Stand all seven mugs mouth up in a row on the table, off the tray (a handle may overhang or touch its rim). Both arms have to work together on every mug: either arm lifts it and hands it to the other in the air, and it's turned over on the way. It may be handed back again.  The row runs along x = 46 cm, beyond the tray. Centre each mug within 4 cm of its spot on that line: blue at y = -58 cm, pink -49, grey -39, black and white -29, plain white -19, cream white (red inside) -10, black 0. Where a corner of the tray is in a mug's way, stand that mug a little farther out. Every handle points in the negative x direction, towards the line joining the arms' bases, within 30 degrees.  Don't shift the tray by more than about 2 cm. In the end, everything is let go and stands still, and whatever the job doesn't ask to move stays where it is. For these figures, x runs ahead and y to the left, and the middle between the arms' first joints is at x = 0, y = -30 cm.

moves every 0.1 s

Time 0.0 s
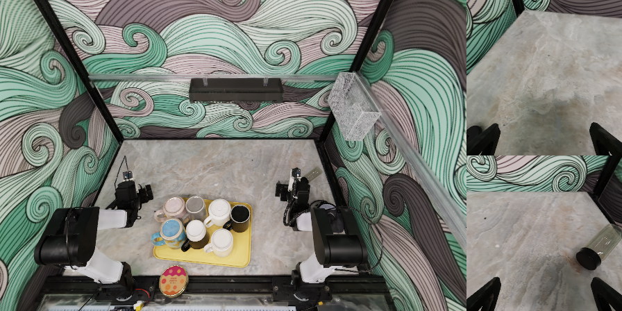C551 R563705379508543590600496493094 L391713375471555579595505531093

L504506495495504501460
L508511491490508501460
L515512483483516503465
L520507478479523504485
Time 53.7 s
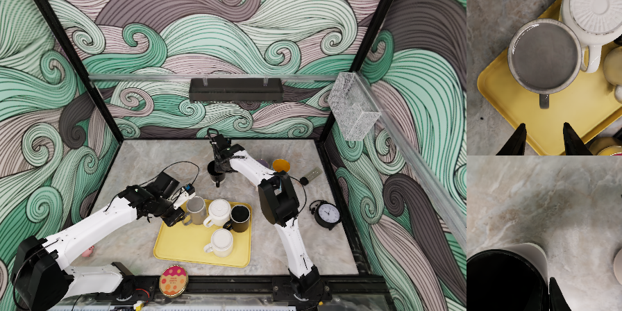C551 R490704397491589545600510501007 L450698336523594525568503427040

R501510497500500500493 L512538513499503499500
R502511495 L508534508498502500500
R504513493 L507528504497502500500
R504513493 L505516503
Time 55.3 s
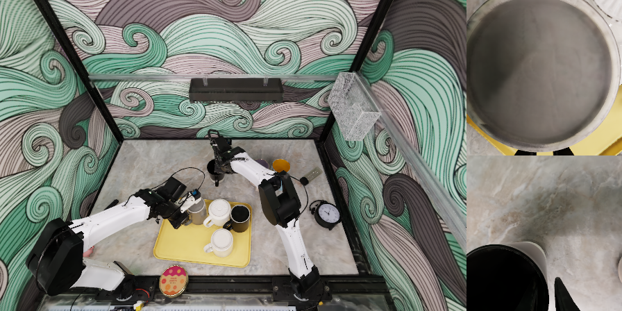C551 R490705398489587548599512501018 L452709337523595521566500425017

R503510494496500498529 L499500500500499500483
R499503500 L499500500500500500487
R498499502 L499500499500500500487
R497496504 L499500499500500500487
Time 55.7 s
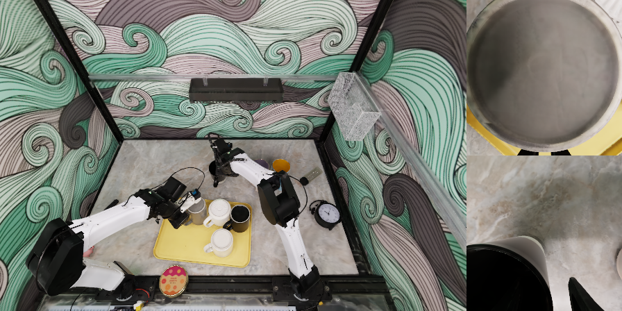C551 R492708395492590543600509500047 L452709338524595521566500425013

R497495504
R497495504
R497495504
R499494502501500500500
R500493499500500500500
R500485499 L495499495498500502490
R500478499 L492497490495501504490
R500471500 L487482488494501504490
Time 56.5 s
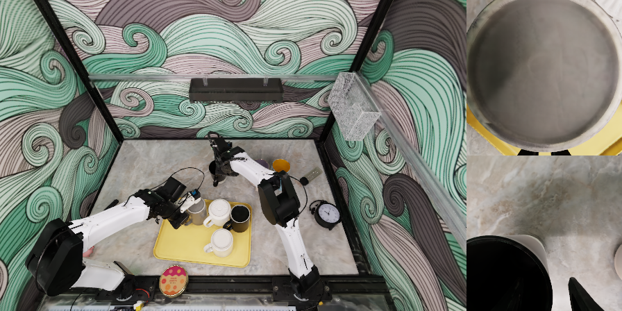C551 R492707395492590542600508500047 L452709337524595521566500425013

R500468500 L482468486493502505490
R500467499500499501500 L486450496496497496490
R498465500501498502500 L496434510501492486490
R492457501503495508500 L503433523504482472490
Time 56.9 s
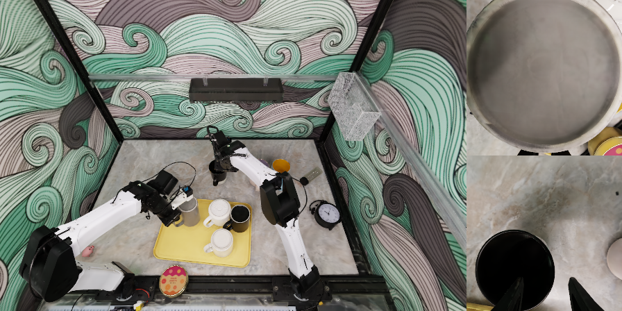C551 R490699395490590542599510501047 L445700335522596514571494430013

R487451501506493514500 L507439528504474463490
R487442496508490521500 L511451526501471456490
R488427492512487527500 L519456526500472451490
R493420488515486531500 L531457526500477448490
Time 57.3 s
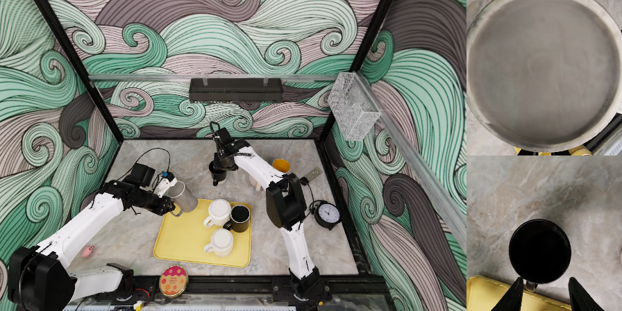C551 R487691391472587540596526510047 L443691340547585523584466457013

R495420489517486533500 L539452528501481445490
R494428486517485534500 L545443529503486445490
R492433483518484534500 L546435529504490445490
R493433479519483535500 L544429526505493448490
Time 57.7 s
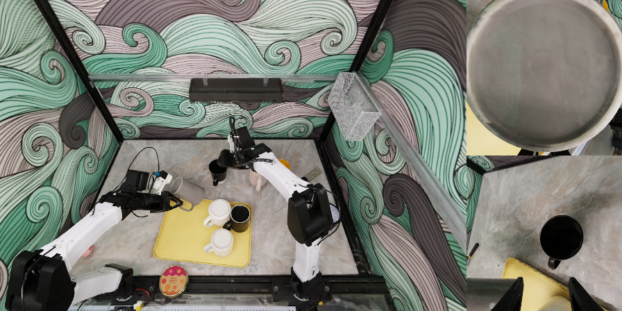C551 R489678385445572542583551522047 L452689344572563529569429482013

R494428477520483536500 L542425524506496450490
R495423476522483537500 L538423519506498453490
R497420474522483537500 L535420516507500455490
R500422470522482536500 L532418512507501457490
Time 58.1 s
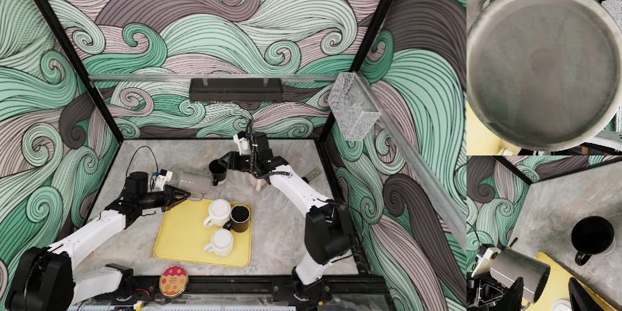C551 R490666377421547539560570538047 L460681349587535536539408498013

R502424467521482535500 L529417510508502459490
R506430464521483532500 L524417506508502460490
R508434462520484530500 L521415503509502460490
R509443465518486524500 L519420500510502463490
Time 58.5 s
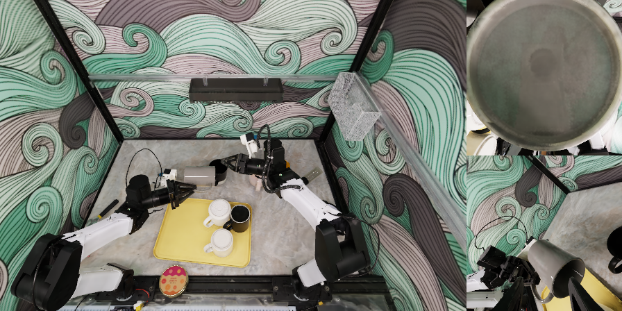C551 R492656368407518532533579551047 L467671352592511537508401510013

R510450469516488520500 L518426499511502467490
R509459476514492514500 L515437498513502474490
R508468481511495510500 L513445498514501479490
R506474487509497507500 L507451498516500485490
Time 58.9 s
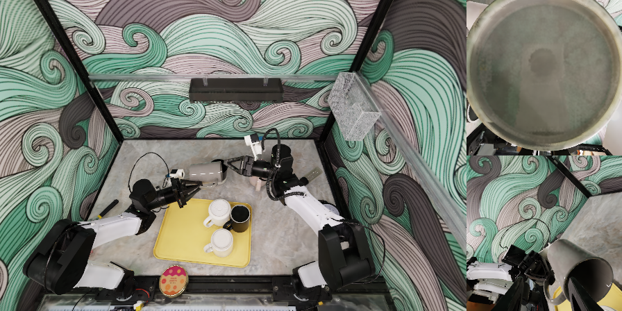C551 R493650363403505525519580558047 L473666351594496534490402517013

R506477491508499505500 L503454498517499488490
R506480494508500504500 L499456499517498490490
R506482495507500503500 L499458499517498491490
R506483495507500503500 L499460499517499492490
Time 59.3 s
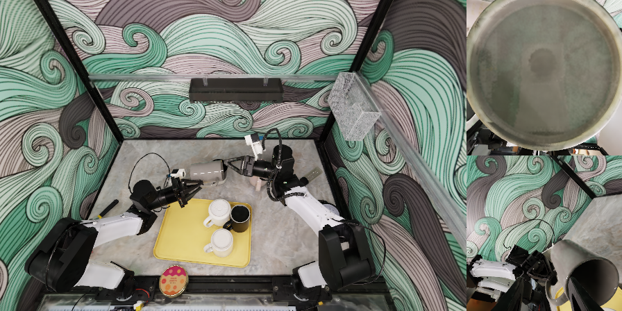C551 R494648362403503523517579559047 L473664351594494535487402517013

R505484495507501503500 L499461499518499492490
R504486495506501502500 L499462499517499493490
R502490497504501501500 L500465499516499493490
R501495500 L500470499513499494490
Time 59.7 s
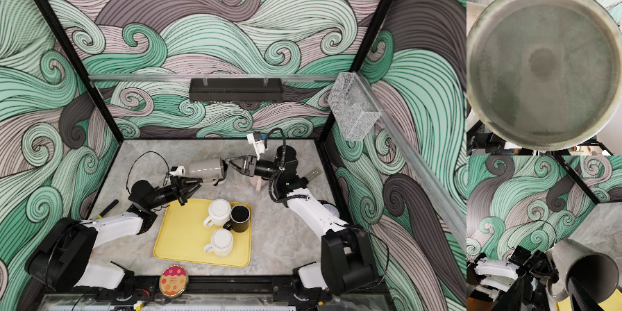C551 R495644360403499523515576563047 L473660352593488535484402510013

L500476498511499495490
R500501502 L499484498508500497490
L499491499504500498490
L499496500
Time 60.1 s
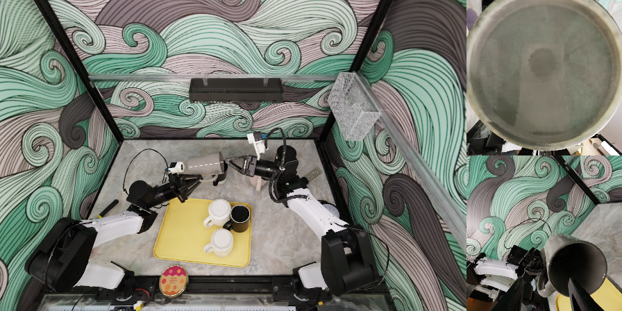C551 R495644360403499524515576563047 L473655351593482534481402502013

hold
hold
hold
L500502500
hold
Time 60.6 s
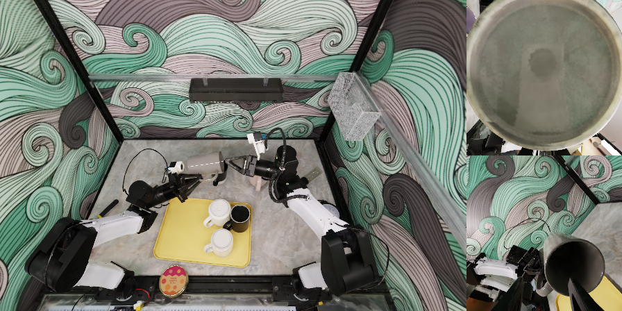C551 R495644360403499524515576563047 L473654351592482533480402501013

hold
hold
hold
hold
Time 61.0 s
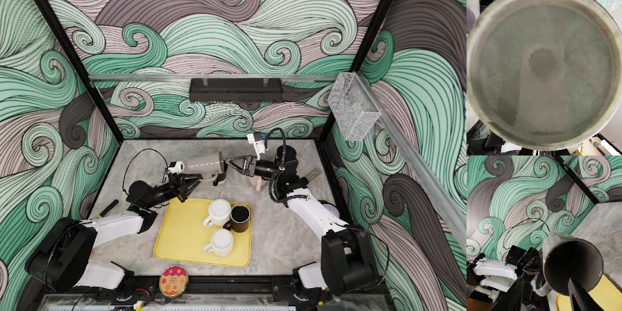C551 R495645360403500524515576563047 L473654351592482533480402501013

hold
hold
hold
hold
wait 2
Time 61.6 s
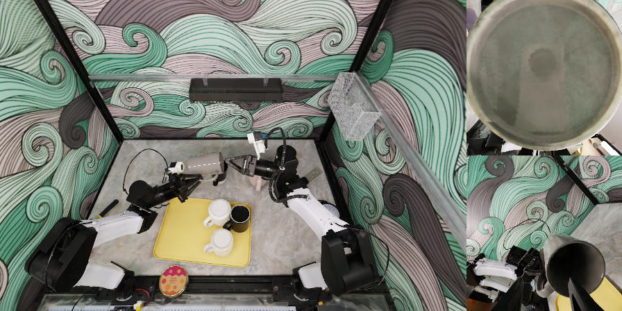C551 R495644361403500524515576563047 L473655351593482534480402502013

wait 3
R498501503500501500500
R495501506501503501500
R483503506
R472504505
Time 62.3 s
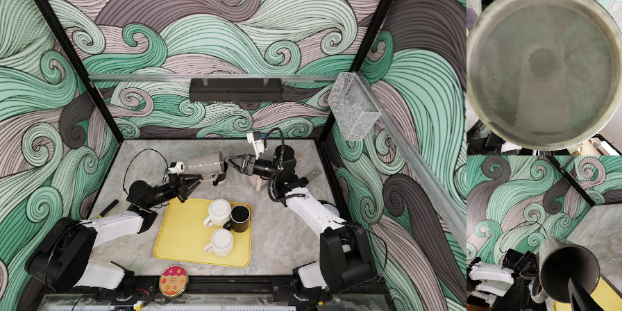C551 R493646363404500527517577562047 L473655351593482533481402502013

R466504499501499500500
R468503497501498500500
R482499498
R491497499
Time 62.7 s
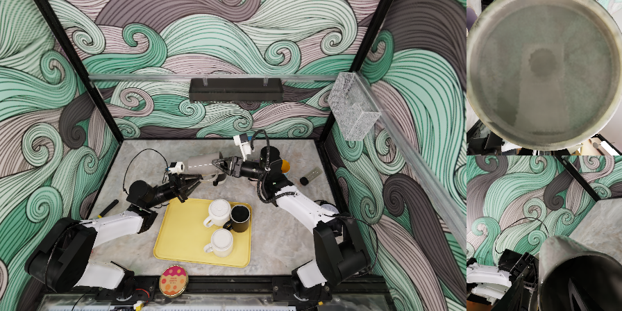C551 R484648362403502524517577561047 L473655351593482533481402502013

R498496499
R498496499
R498496498
R498496498
